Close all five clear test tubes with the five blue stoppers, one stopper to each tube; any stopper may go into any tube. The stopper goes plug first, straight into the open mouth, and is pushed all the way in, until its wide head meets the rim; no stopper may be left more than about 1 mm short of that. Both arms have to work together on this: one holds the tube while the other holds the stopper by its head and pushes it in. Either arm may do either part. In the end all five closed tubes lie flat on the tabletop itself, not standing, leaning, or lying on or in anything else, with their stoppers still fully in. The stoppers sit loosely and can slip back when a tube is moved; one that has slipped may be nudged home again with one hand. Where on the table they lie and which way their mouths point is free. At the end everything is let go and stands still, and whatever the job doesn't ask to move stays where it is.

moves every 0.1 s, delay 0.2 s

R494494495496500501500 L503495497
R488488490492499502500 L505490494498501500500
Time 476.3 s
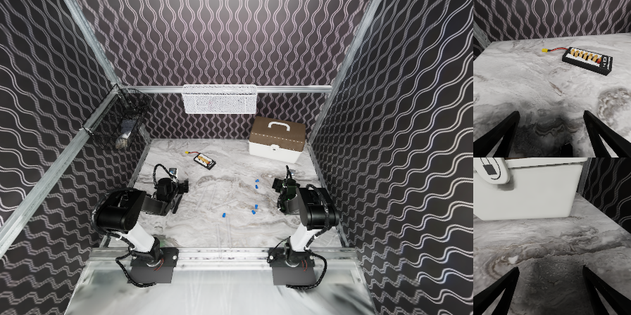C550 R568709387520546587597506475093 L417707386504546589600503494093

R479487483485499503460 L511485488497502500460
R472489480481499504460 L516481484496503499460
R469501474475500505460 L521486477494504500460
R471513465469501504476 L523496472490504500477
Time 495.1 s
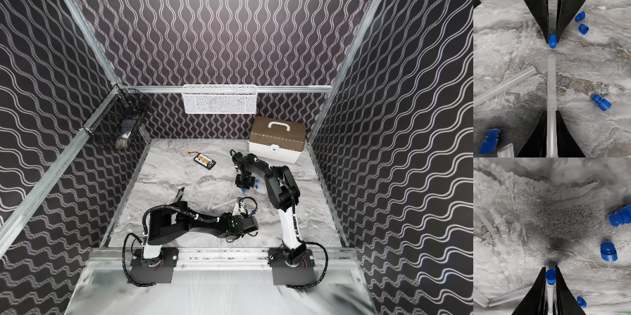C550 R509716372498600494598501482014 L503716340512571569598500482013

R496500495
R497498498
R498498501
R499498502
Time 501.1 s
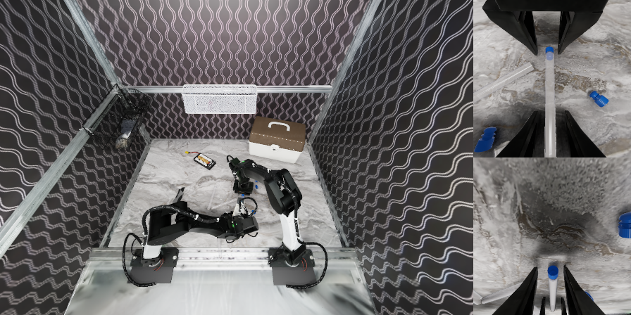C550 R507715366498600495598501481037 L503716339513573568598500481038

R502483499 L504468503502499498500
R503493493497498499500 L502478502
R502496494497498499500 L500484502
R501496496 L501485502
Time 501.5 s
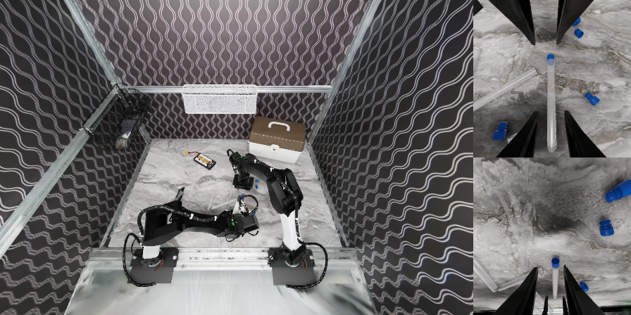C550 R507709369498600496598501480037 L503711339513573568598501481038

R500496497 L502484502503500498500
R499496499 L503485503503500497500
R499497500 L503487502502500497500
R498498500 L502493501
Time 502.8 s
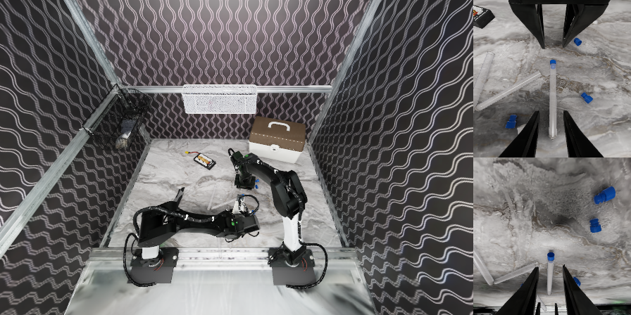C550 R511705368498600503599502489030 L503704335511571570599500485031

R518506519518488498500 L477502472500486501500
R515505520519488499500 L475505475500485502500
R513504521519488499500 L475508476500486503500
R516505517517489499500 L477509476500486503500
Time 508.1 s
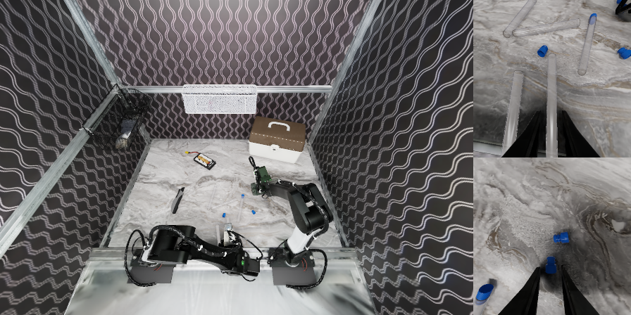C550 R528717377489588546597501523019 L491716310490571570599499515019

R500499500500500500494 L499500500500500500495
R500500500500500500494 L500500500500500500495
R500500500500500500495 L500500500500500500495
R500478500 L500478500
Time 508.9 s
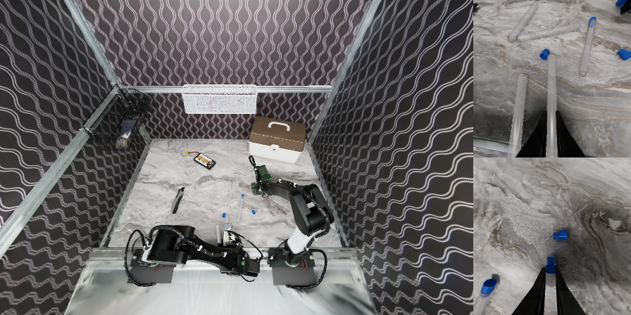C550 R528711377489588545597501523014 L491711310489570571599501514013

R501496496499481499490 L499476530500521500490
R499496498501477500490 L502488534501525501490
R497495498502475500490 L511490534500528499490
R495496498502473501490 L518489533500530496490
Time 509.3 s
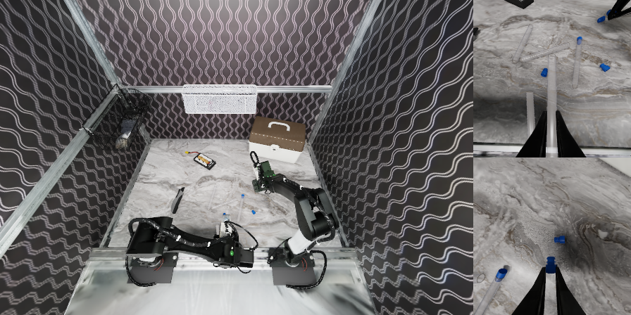C550 R529708378483588544593500536014 L487703318499571571600503499013

R495496497502472501490 L522487532500531494490
R494497497502472502490 L524487530499532494490
R494498497501472502490 L526486529499533493490
R493499497501471502490 L527485528500533492490
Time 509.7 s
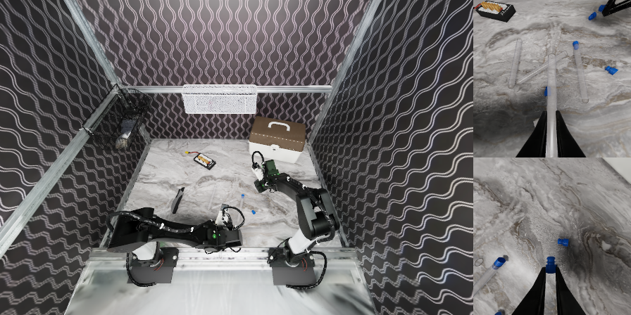C550 R529708377471587540581500559014 L484705331514572568596507472013

R493497499501471502490 L527483528500534491490
R492494500502471503490 L528482528501535491490
R492493500502471503490 L528479528501536490490
R493494498502471503490 L528478527502536490490
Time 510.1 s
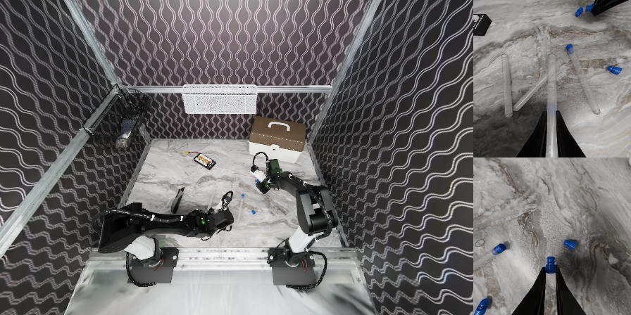C550 R529709377463587532566500575014 L483706340527575560588507453013

R493495496501472503490 L527477526502537489490
R493495495501472504490 L526476526503537489490
R494495494500472504490 L526477527504537489490
R494495494500472504490 L528476529504537489490
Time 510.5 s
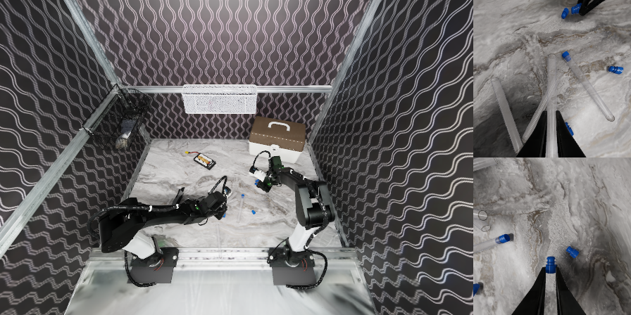C550 R528710378455586522543499590014 L483707351543578546571503429013

R494495493499472504490 L528475530505537489490
R494495492499472504490 L526474530505537489490
R495495491498472504490 L522476527505537490490
R495496489498472505490 L519482525504537491490
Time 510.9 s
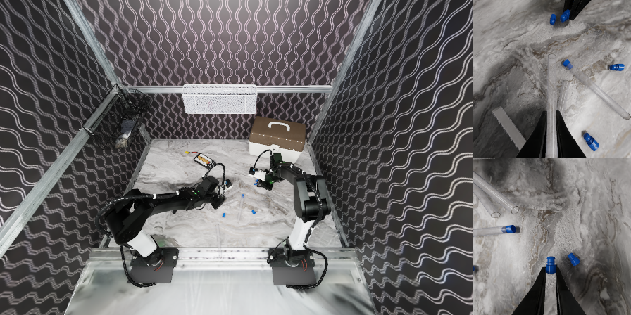C550 R528710379450586513522498598014 L484706361554577534553500415013

R495497488497472505490 L517487524503537491490
R492501486497477505490 L515498515503530491490
R489503486496483504490 L513505506503523491490
R488504486496488504490 L512507498503517491490
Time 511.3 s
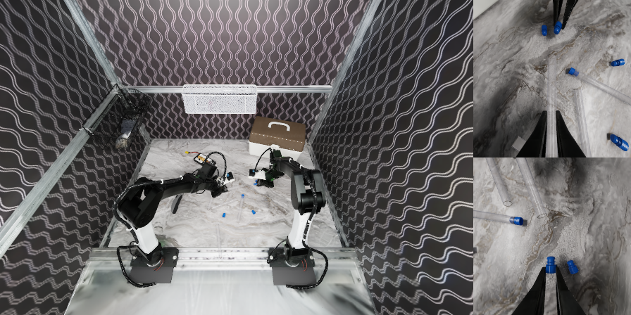C550 R528711379447585500495497600014 L486709371562577516526499403013

R488502490496491504490 L513503501504513491490
R487500492497493504490 L513499505504510490490
R486499493497495504490 L512496508505507490490
R487499493497496504490 L510498507504505491490
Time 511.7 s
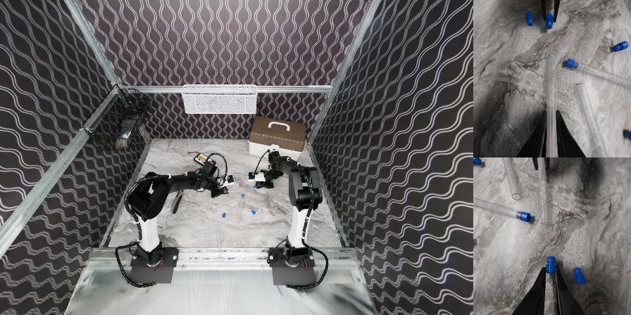C550 R526714378447585496488498599014 L486714369564576509517498402013

R487500494497498504490 L509499505503504493490
R487501494497498503490 L507501504502504494490
R487502493496499503490 L506504503502503495490
R487503492496499503490 L505505502501503495490
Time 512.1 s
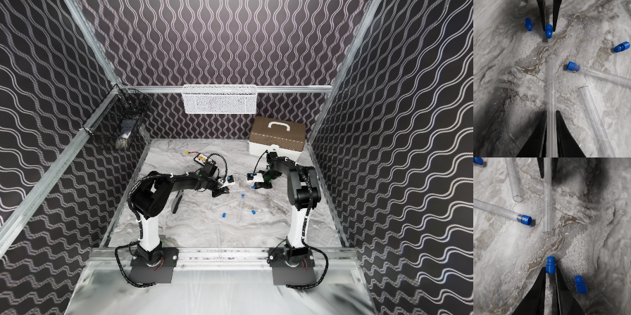C550 R524715378447585495486496599014 L488715371567574509515499401013

R490503491495500503490 L503504501501502496490
R492501491495500503490 L502504500500502497490
R494501490494500503490 L501503500500502497490
R494500490494500503490 L501503499500502498490
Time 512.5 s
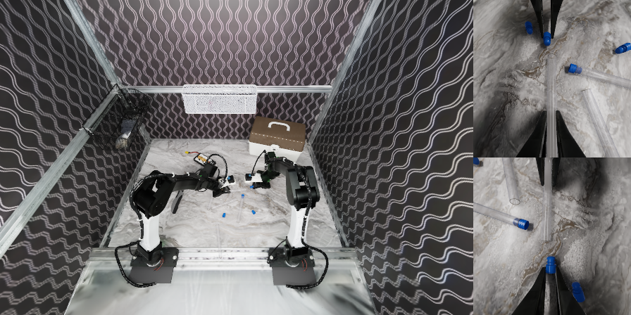C550 R523715378447585496485495599014 L489715371569572510514500401013

R494500489494500503490 L500503499
R494500489494500503490 L500503499
R495500490494500502490 L500502499
R497500491495500501490 L500502499
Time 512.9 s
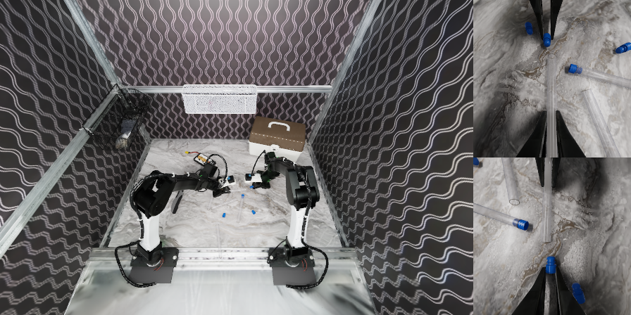C550 R522715378446584495485496599014 L489716371569572510513501401013

R499500494496500501490 L500501498
R500499497
hold
hold
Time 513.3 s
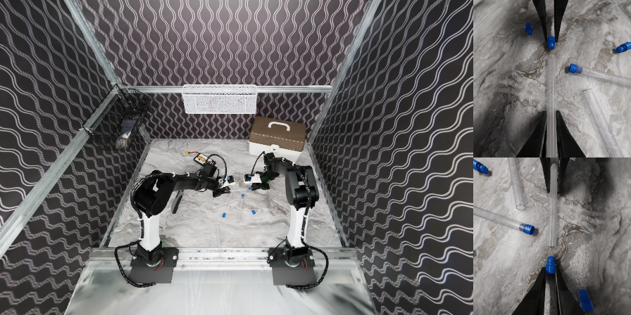C550 R521716376445583491485500599014 L489716372570571509513501401013

R501500502
R501500502
R501500502
R501500502
R501500502
R501500502
R500499502
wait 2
R500499502
R500499502
hold
R500499502
R497501502
R495502501
R493503500
R491504499
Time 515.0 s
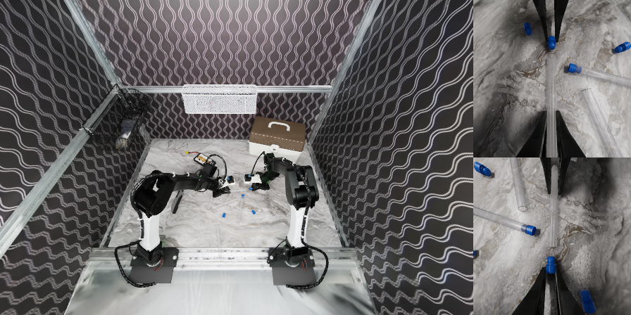C550 R521716376445583491485500599014 L489716371570571509512500401013

R493504498
R495504498
R498504497
R499504497
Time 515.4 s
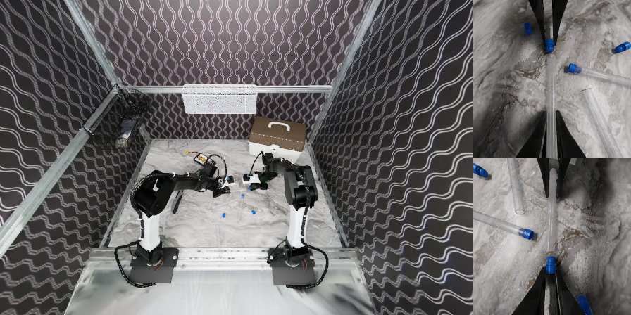C550 R519716376444583492484499599014 L489716371570571509512500401013

R499503497
R499504496
R499503496
R499503496
R500503496
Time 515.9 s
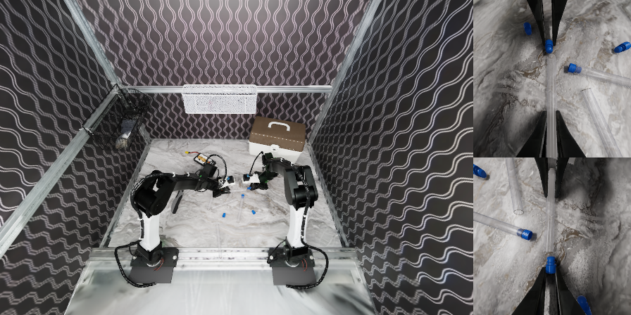C550 R519716376444583492485499599014 L489716371570571509512500401013

R500502498
hold
hold
hold
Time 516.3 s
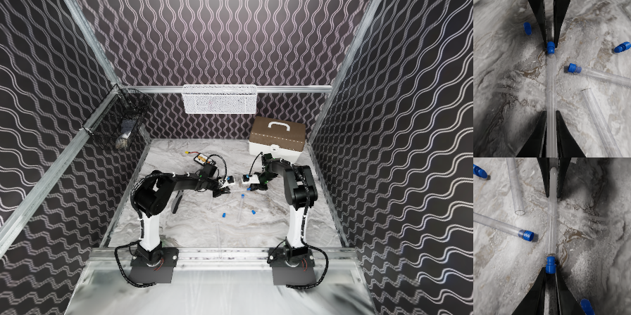C550 R518717375444583491485500599014 L489716371570571509512500401013

R499500499
R498501499
R496501499
R495500499
R494500500
R494500500
R495500500
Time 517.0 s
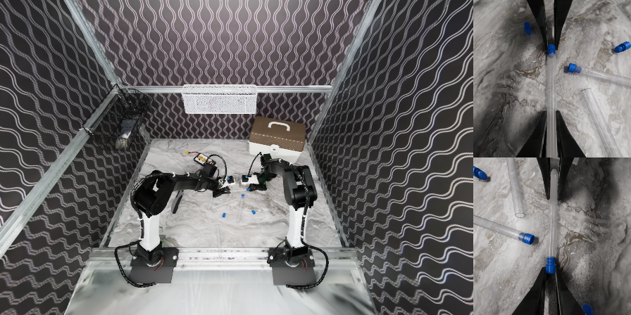C550 R517717375444583491484500599014 L489716371570571509512500401013

R495500500
R495500500
R494500500
R495500500
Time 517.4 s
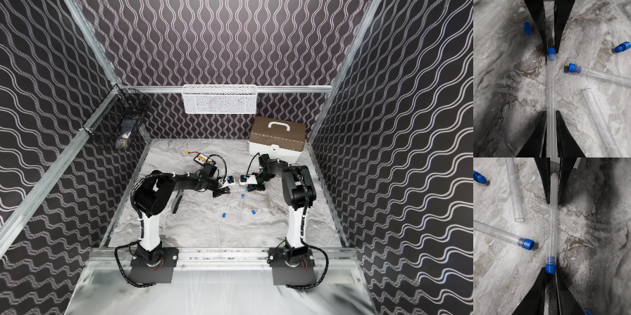C550 R515717375445583491484500599014 L489716371570571509512500401013

R496499500
R496499500
R496499500
R496499500
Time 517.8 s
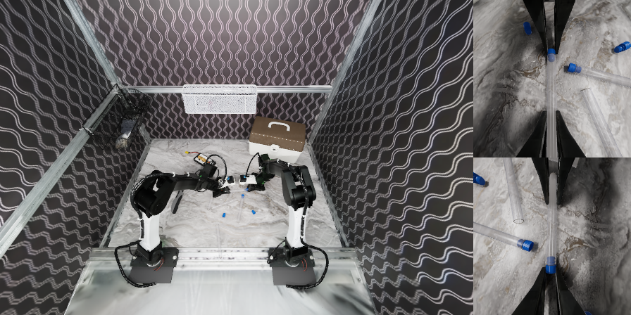C550 R515717375445583491486501599014 L489716371570571509512500401013

R496499500
R496499500
R496499499
R496499499501499500525
R497499499501499500525
R497499500501499500519
R503498502
R506498503
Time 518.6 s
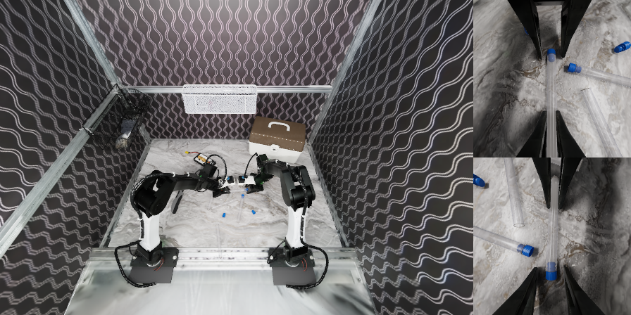C550 R512717374445583490483500599037 L489716371570571509512500401013

R505498502
R505498502 L500500501500500500526
R504498502 L500500501500500500526
R503499501 L501499501500500499520
L501499502
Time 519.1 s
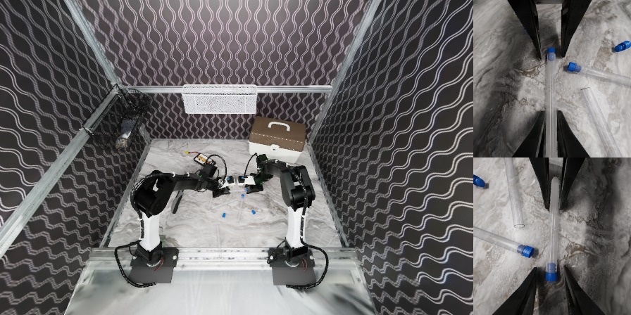C550 R513717374445583491484500599037 L489716370570571507512499401037

L501499503
L501499503
R501492500 L501493503
R503486501 L501487503
R506475502 L501476503
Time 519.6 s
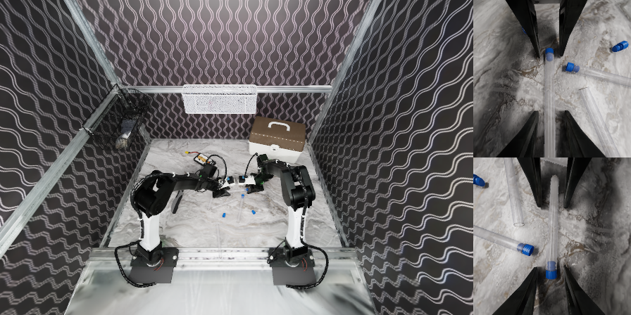C550 R513717374445583490484501599037 L489716370570571507512499401038

R508464505 L501465503
R506468506503500501500 L502466503
R503478504503499501500 L505467506503500496500
R501490500 L508470508505501495500
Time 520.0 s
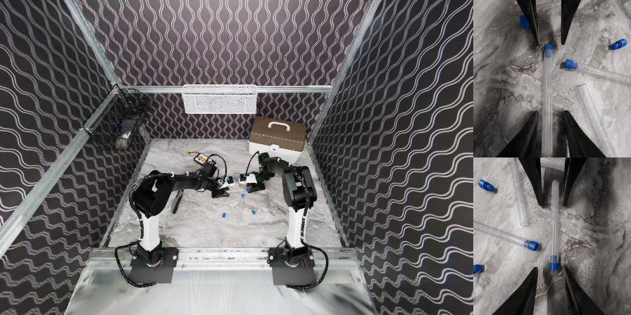C550 R515711375445583491486501599037 L487715369567574505513496401038

R500495499 L509473509505501494500
R499495501 L510472511506501493500
R499495503 L511471512507501493500
R499495503 L510474510506501493500
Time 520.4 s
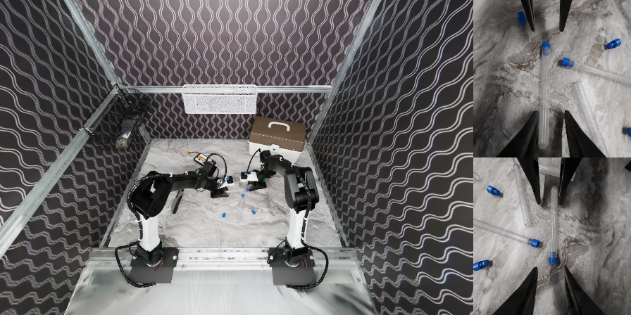C550 R516709374445583490485502599037 L486714368566575505513495401038

R499495503 L508480507505501494500
R499496503 L505490503502501496500
R499497502 L503498501
R499497501
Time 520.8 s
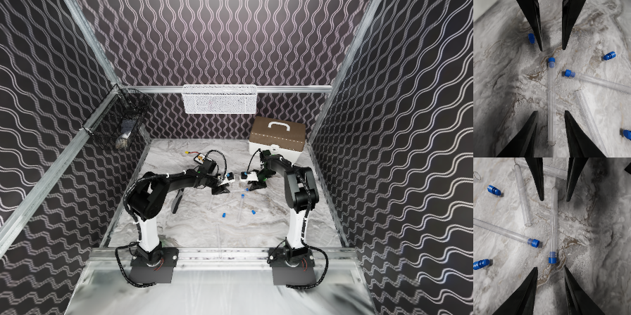C550 R516709374445583490484501599037 L489708371569572509512500401038

hold
hold
L500502500
L499503500
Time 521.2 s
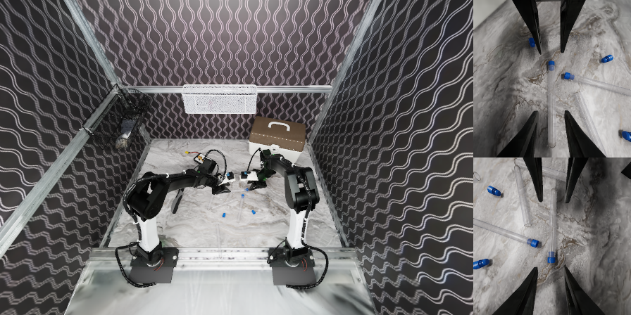C550 R516708375445583491484500599037 L489707371570571508512500401038

L499503500
L499503500
L499503500
L499503500
L499503500
L499503500
L499503499
L500503499
L500502499
L500502499
R505498506500498499500 L496494493500498500500
R511495511500495498500 L492486487500495500500
R519495519500491496493 L485485474500491500492
R526502522499488494493 L480482466501487500492
R527511514496487493495 L481483469502486499500
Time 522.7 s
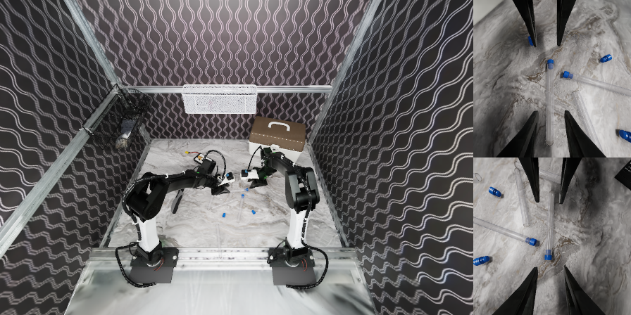C550 R517703380445583493482496598035 L487707368570571509516497401035

R526516507495487492500 L484490474503487499500
R523515502495488492500 L486496481503488500500
R520514501495489493500 L487501483502489500500
R518513500495491493500 L490500487502490500500
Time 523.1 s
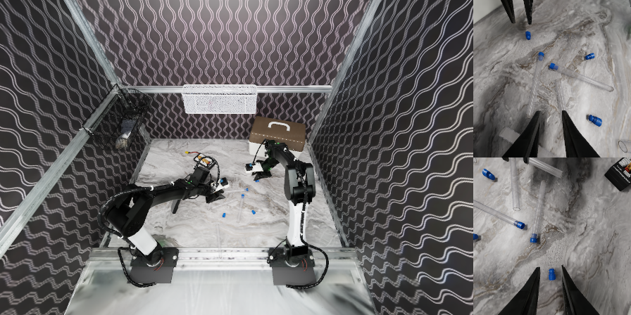C550 R523703387448585490472494596030 L481704357568571517526497404031

R517514499495493494500 L492498490503491500500
R515515497495494494500 L493498494504493500500
R513516497495495494500 L494500495504494499500
R512516498495495494500 L495502496503495499500
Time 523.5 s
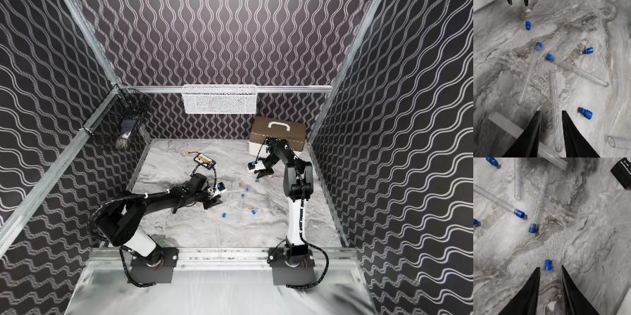C550 R527703390451586487466494594030 L478705353567571521533497406031

R511517498495496495500 L495502495503496500500
R512517499495496495500 L496501496503496500500
R512517498495497495500 L496499496504497500500
R510515497495497495500 L497498498504497499500
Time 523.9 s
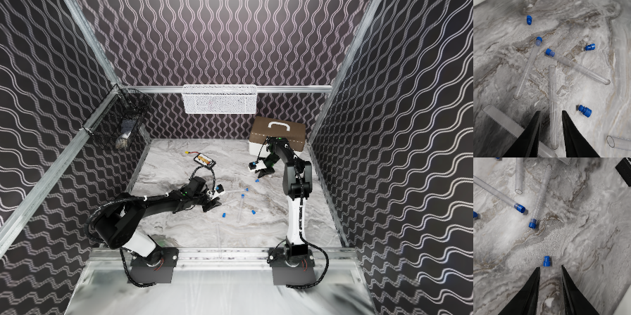C550 R528704391452587486462495593030 L477708351566572523536497407031

R509514495495498495500 L498497499504498499500
R507514494495498496500 L499495500503498500500
R507514495495499496500 L499495500503499500500
R507514495495499496500 L498496499503499500500
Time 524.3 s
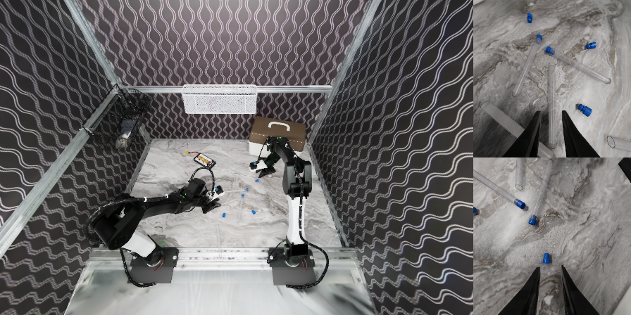C550 R529704392453587485461495592030 L477708351566571524538497407031

R506512496496499496500 L498496499503499500500
R505508497497499497500 L499497499
R502502499
hold
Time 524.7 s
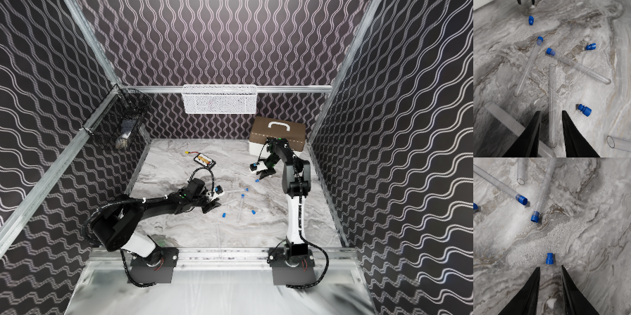C550 R531708390456588481460500592030 L476707351566570526538499408031

hold
hold
hold
hold
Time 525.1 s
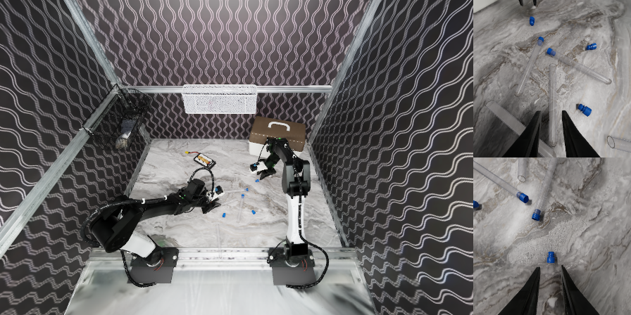C550 R531708391457588481460501592030 L476707351565571527539499408031

hold
R500507499500501501500 L500506499
R500513499500502501500 L500512499
R500518499500503501500 L500516499
R499517500500503501500 L501517500
R499514503501504501500 L502517500
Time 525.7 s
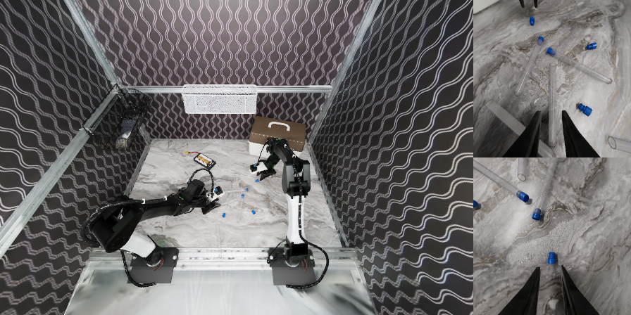C550 R531710390457588480460502592030 L476709350566570528539500408031

R499513503501504501500 L502515500
R499514502500504501500 L501514500
R499513501500504502500 L501515500
R499513502500504502500 L500515499
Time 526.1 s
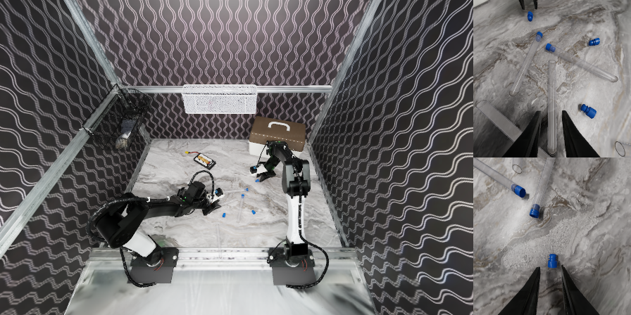C550 R531714390457588481461501592030 L477712350566570528538500408031

R499510501500504502500 L500513499
R498507501500503502500 L500510499
R497505500500503502500 L500508500
R497504500500502502500 L499508499
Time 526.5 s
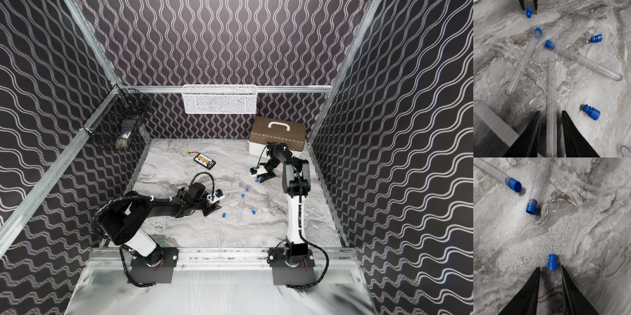C550 R532716390457588482463501593030 L477714350567569528538500408031

R497503499499502502500 L499509499
R497502500 L499509499
R497502499 L499508499
R498502499 L499504499
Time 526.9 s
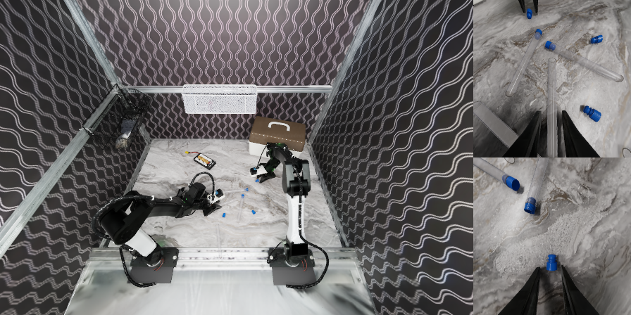C550 R532716390457588483463500593030 L477715350566570528538500408031

R498501499 L500501500
hold
hold
hold
